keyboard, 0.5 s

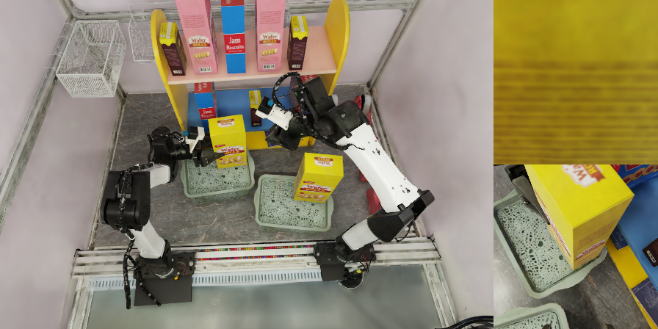R 60 661 444, -62 73 27, 38 -2 93, 32. L -105 795 489, 99 2 16, 16 0 -99, 57. Camera 992, -1 88 47, 100 2 0

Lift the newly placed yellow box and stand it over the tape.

R> x1 L> f1 x8
